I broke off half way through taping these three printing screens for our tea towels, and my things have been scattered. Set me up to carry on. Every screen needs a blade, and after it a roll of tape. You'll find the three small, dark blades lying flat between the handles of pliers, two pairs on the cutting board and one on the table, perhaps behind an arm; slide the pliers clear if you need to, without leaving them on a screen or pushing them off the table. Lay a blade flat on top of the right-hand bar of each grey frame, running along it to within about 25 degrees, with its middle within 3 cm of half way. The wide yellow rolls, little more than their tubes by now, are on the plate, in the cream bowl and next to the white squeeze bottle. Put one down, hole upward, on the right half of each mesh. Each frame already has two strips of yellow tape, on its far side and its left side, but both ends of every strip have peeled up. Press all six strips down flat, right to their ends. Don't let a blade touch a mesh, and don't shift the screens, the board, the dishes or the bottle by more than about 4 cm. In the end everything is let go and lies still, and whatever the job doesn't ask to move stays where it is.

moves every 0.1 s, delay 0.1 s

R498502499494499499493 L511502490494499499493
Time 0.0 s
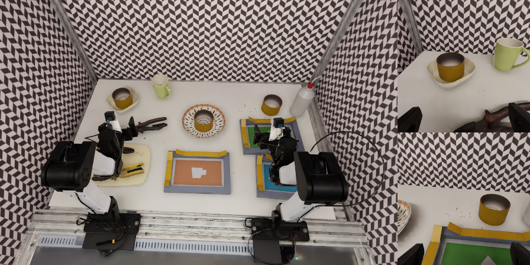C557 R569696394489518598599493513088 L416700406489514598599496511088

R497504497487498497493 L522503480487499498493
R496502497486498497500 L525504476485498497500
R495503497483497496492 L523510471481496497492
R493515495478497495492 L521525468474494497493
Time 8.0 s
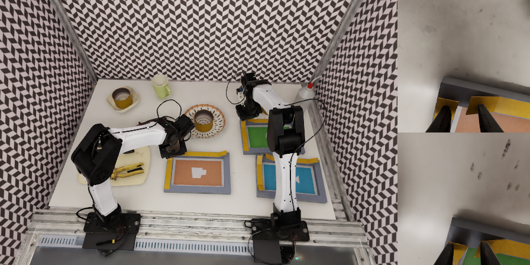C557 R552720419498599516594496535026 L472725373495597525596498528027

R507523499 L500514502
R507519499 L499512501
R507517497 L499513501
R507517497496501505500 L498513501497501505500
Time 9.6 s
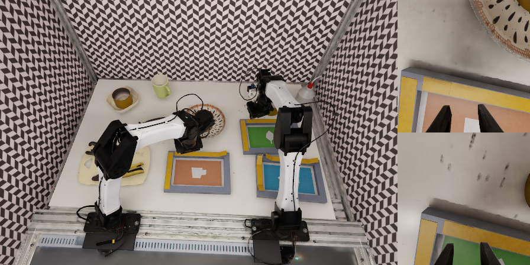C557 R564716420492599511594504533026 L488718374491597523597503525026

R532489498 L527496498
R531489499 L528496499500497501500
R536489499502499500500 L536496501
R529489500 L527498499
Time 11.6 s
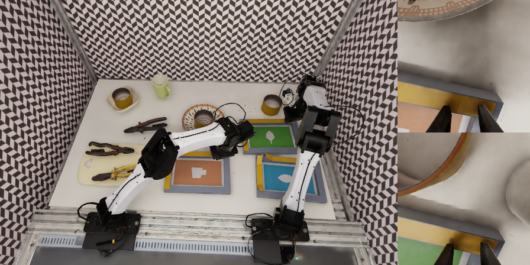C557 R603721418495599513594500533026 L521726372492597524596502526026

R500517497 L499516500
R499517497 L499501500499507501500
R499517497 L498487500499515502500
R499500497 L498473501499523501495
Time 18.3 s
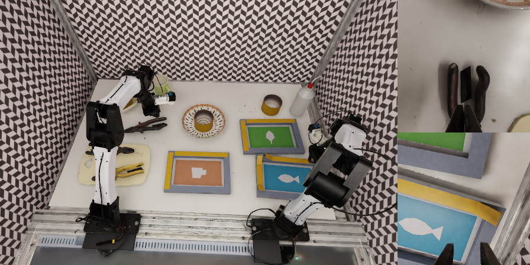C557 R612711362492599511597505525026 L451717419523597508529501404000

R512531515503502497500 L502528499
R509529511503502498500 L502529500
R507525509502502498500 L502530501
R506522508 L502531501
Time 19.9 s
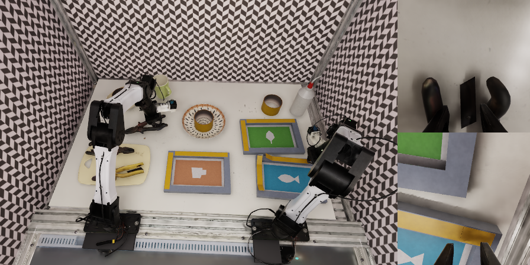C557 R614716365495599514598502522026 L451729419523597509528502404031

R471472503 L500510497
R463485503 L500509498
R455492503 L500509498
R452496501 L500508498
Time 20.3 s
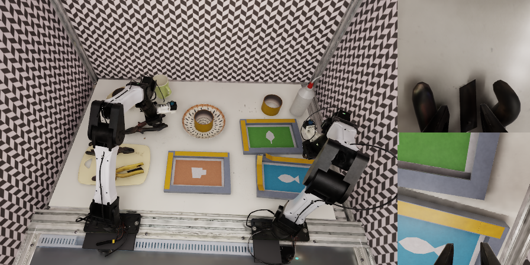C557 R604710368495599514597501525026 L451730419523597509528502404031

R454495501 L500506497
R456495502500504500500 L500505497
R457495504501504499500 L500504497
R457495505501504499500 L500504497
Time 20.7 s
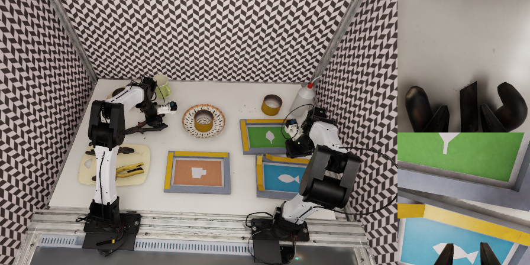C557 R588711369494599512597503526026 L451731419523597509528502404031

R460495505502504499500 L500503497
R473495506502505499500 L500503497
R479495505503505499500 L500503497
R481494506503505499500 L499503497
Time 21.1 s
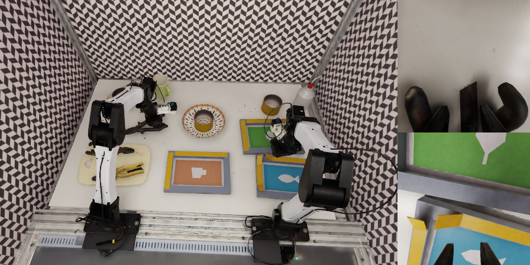C557 R577711370494599511597503525026 L451731419523597509528502404031

R480495506503503499500 L500503497
R482494505503502499500 L500503497
R486494505503502499500 L499503497
R488494505503502499500 L500503497
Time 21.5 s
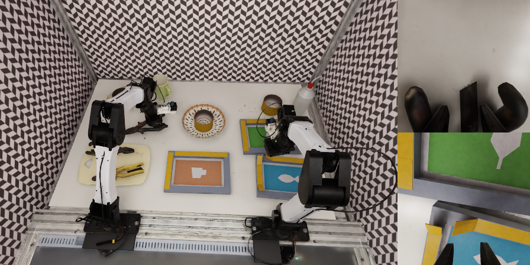C557 R572711370494599511597503524026 L451731419523597509528502404031

R489494505503502499500 L500503497
R490494506503501499500 L499503497
R490494506503501499500 L499503497
R490494506503501499500 L500503497
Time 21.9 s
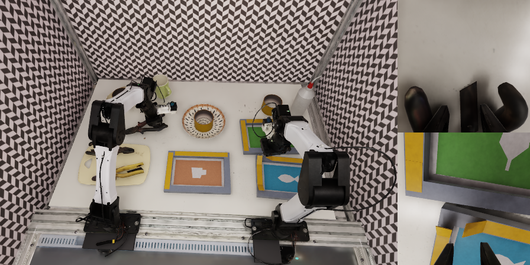C557 R569711370495599511597503523026 L451731419523597509528502404031

R493494506503501499500 L500503497
R495494506503501499500 L500503497
R498494506503500499500 L499503497
R498494506503500499500 L499503497
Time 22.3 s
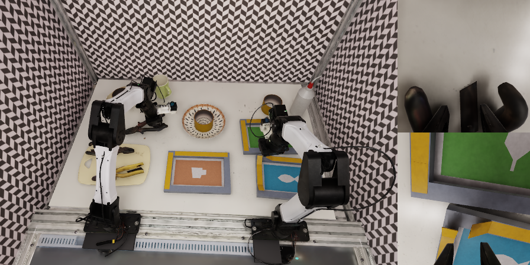C557 R567711370495599511598502522026 L451731419523597509528502404031

R498494506503500499500 L500503497
R498494506503500499500 L499503497
R498494506 L500503497
R499494506 L500503497
R499495505 L500503497
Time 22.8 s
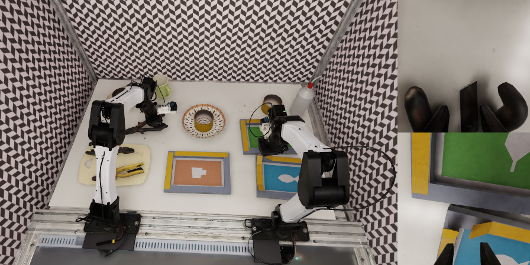C557 R567711371496599512598501522026 L451731419523597509528502404031

R500496504 L500503497
R500498502 L500503497
L500503497
L500503497
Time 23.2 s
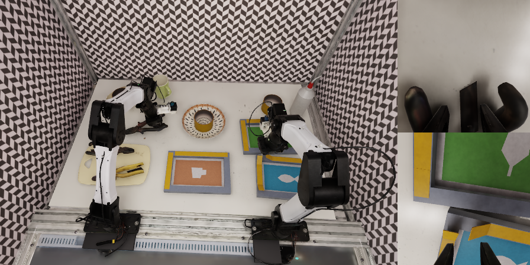C557 R567710372496599513598501522026 L451731419523597509528502404031

L500503497
L499503497
R500512500501499498500 L500504497499500500495
R500525500501499495500 L500505497499500500495
R500533498500499495500 L500504497499500500494
R501537496499500496500 L500504497498500500494
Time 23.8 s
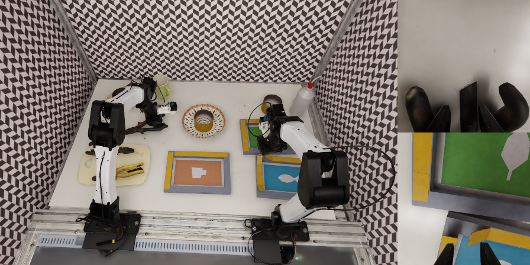C557 R566713372499599516597498524026 L451731419523597509528502404026

R503533497 L500504497498500500494
R502530498 L500504497498500500494
R501524498 L500504497498500500494
R501522496 L499503497498500500494
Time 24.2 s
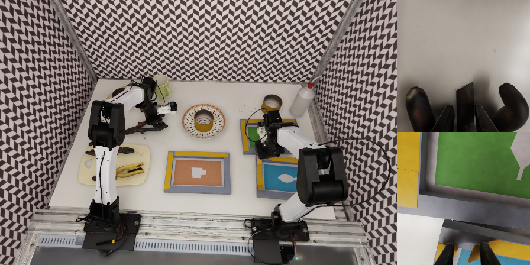C557 R567719373500599517597496523026 L451731419523597509528503404018

R501520495497500500500 L499503497498500500494
R501518493496500500500 L499503497498500500495
R501516492494500505500 L499495496498500500495
R500515491493500511500 L499488497498500500507
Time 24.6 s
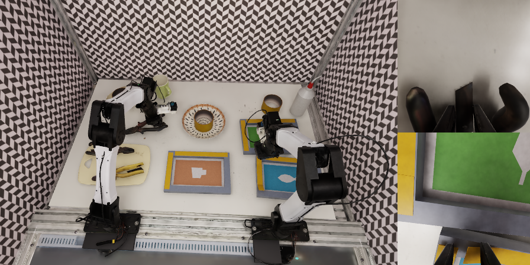C557 R567721373500598518597496523026 L451731419523597509528503404017

R499515491493500511500 L499479496
R499514491493499508500 L500470497
R497496491494498504500 L500462502
R497479491495498502500 L501455507504500499500
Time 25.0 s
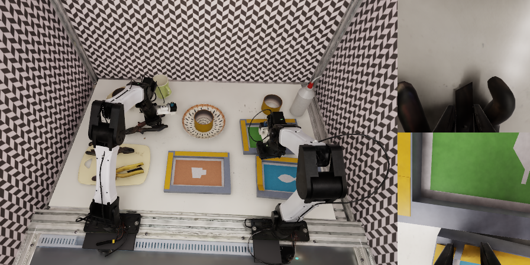C557 R567721373494598517598503521026 L451730416522597504528498404017

R497475478496498501500 L501454508505500499500
R496476463497498500500 L501453506505500499500
R497488457495499500500 L502456507505500499500
R497502449492499499500 L505457503506497499500
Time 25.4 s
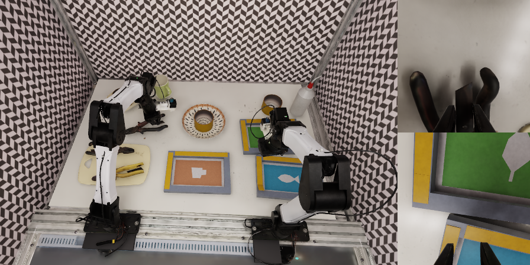C557 R566711371493598521597502522026 L451723416521598502528496404017

R497511446491500498500 L508459498506494499500
R497514444491500498500 L510460494506492499500
R498510444493501498500 L513457488507489498500
R499509446494502498500 L516456485509486498500
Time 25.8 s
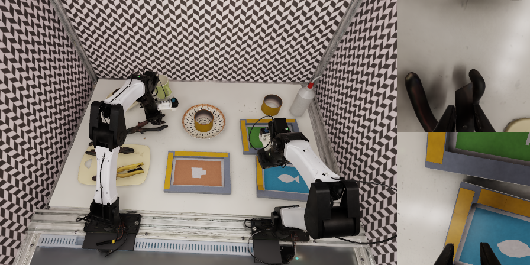C557 R564711358493598519597502524026 L453721413520598500530494405017

R500511446494502498500 L517458486510485498500
R501516455493502498500 L522465486511484498500
R502521464493502498500 L525472486511483497500
R503525471493502497500 L525477484511483497500
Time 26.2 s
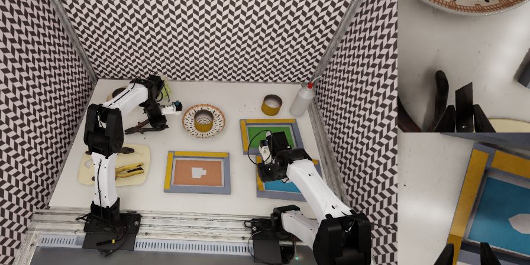C557 R562712344494598520597502524026 L459718400517599501540494409017

R503526478493502498500 L530477487512483496500
R503524486495502498500 L533476491513482496500
R503523492496502499500 L535476494513482495500
R502521495497501499500 L540477499512482495500
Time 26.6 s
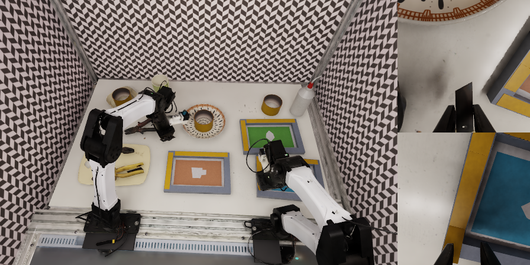C557 R562717340495599516597501523026 L467720389514599503550496413017

R502519496497500499500 L543477503512481495500
R501517496 L544477507512481495500
R502516495497500499500 L546479510511481495500
R502516493496500499500 L547480515510480495500
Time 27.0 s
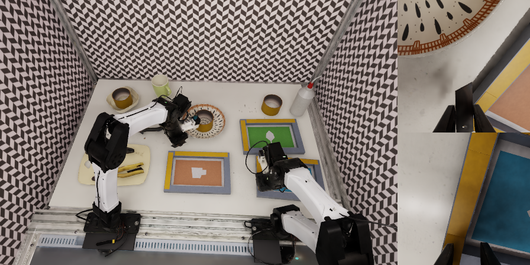C557 R562720341495598517597501523026 L478720384513599508558499418017

R502515492496500499500 L548482519509480494500
R503514491495500498500 L549483520508481494500
R503513490495500498500 L549483519508481495500
R503512489494500498500 L549482518507482495500
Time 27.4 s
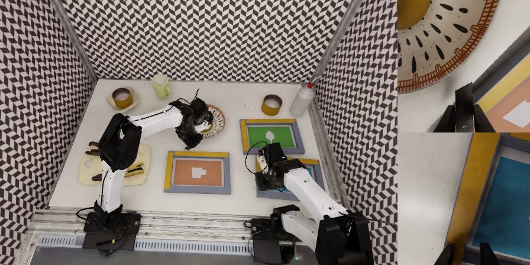C557 R562721342494598519597501523026 L492722384512599511568501427017

R503512488494500498500 L548481516507485495500
R503512488494500498500 L546481515506489495500
R503511488495500499500 L544481515505491496500
R503500489495500499500 L545481515505493496500
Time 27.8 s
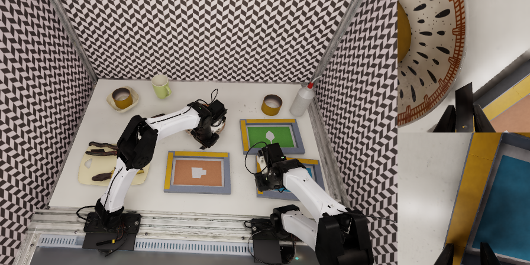C557 R562722342495598518597501523026 L510723385511598515574502433017

R503492489495500499500 L541481513504494496500
R503487490495500499500 L535481511504495497500
R502483492496500499500 L528481509504495497500
R501482499 L517480509504495498500
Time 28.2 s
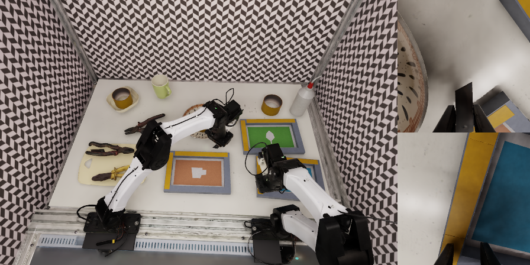C557 R563721338496599513597501523026 L523724387512598516575501434017

R500480502 L507480507503496498500
R500480502 L502479507503496497500
R500479503 L501479508504496496500
R499480504 L503478510505496496500
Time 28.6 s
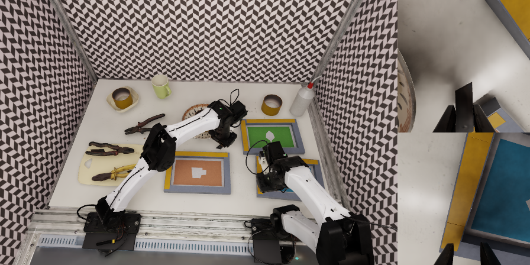C557 R563717338496599512597501523026 L523724386510598514576502435017

R500481504 L504478510505497495500
R500482503 L504479510505497495500
R500482503 L504482508504498496500
R500483504 L504482507504499496500
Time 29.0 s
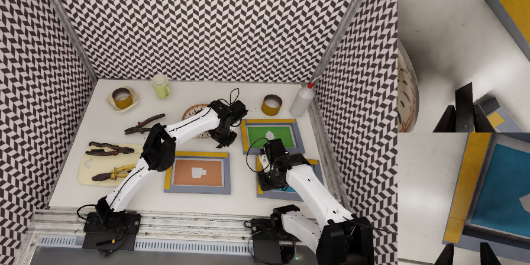C557 R563714338496599512597501523026 L524723387510598516577502436017

R500486504 L504483506504499496500
R500489504 L502489503502500497500
R500491504 L501492501
R500490505503500501500 L500497500
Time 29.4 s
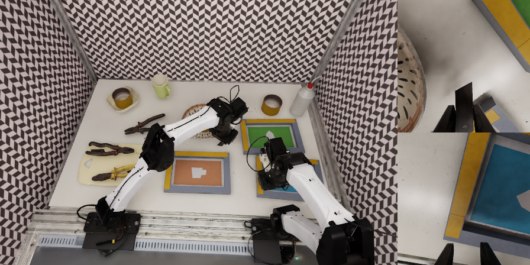C557 R563712338496599511597501523026 L525719388513597519578502437017

R499490505503500501500 L499502499
R499492505503500501500 L499505498
R499496503 L499505498
L499502499
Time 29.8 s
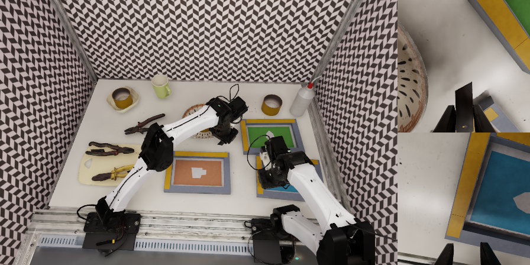C557 R563710339496599514597501523026 L525719388513597519578502437017

L500502499
L500502499
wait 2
L500509499
L500517499
L500523500
L502521502
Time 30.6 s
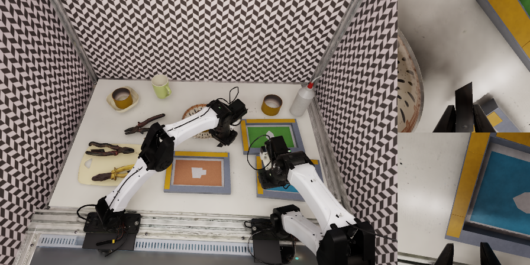C557 R563710339496599514597501523026 L524723387511598518577502437017

L504516504
L505514505503500498500
L506509506503500497500
L506507505502500497500
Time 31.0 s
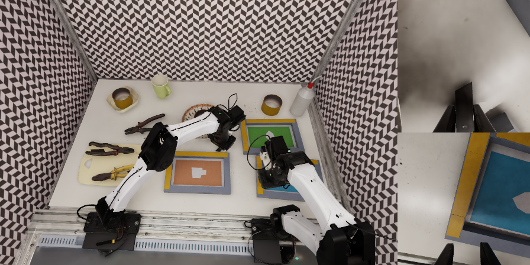C557 R563710339496599514597501523026 L523730387511598517577503437017

L504508503
L502510502
L500509501
L499509500
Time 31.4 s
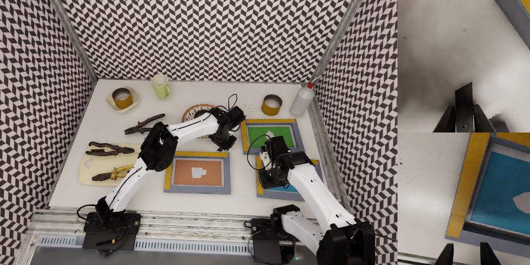C557 R563710339496599514597501523026 L525731388513597519578502437017

L498508499
L498507499
L498505499499500502514
L498504500499500502512
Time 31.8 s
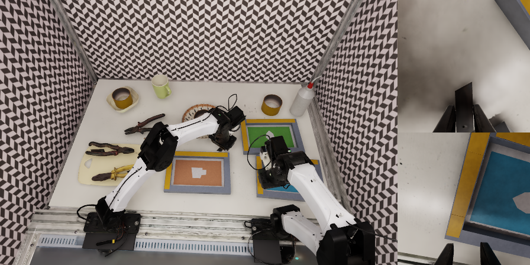C557 R563710339496599514597501523026 L525731388514597519577501437021

L498493500500500502507
L499482500
L498472500
L497465498
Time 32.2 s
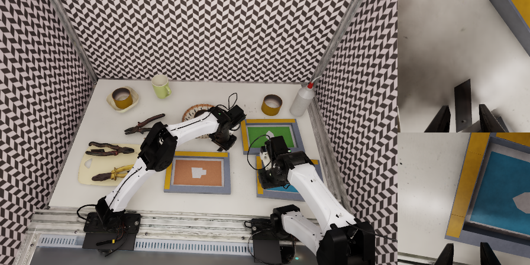C557 R563710339496599514597501523026 L526727388514597519577501437028

L492463493
L488459489
L476463486500502501500
L467469485501504500500
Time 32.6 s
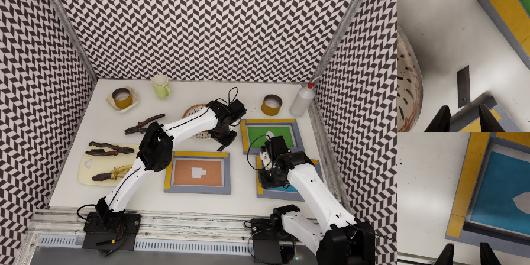C557 R563710339496599514597501523026 L523720386513597518577501437028

L465481485501505501500
L467491490501507499495
L468498494502508498495
L465502493501509499500
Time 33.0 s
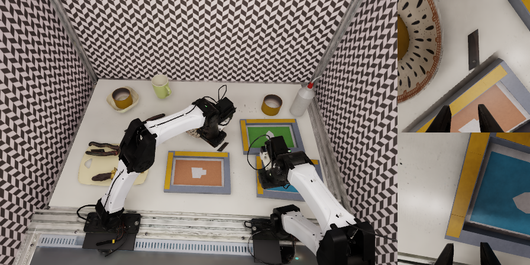C557 R563710339496599514597501523026 L509713380512598517574502433024

L465499492502510498495
L467496493503510497495
L468497492503510496500
R491500511500506500495 L467498492502510497500
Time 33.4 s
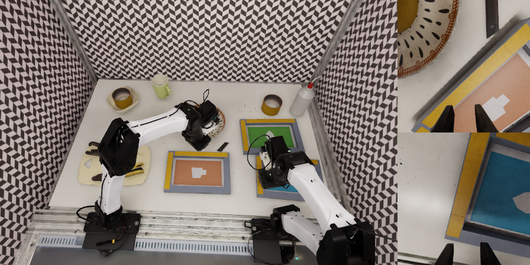C557 R563710339496599514597501523026 L494713376512598516570503428020

R482499522500512500495 L466499491502511497500
R476499530500516500500 L467500491501511498500
R474501534501520499495 L466500489501511498495
R475501535502523499495 L466500489501512498495
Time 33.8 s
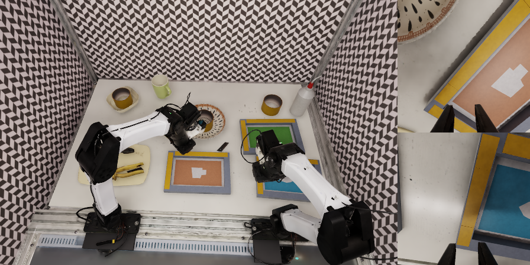C557 R557710345497599512599501516020 L483713373514598515565502424019

R475499535503523500500 L466501488501511498495
R475499536503524500500 L465501488501512498494
R476501534502524499500 L465501487500512499495
R476501532501523499500 L465501487500512499500
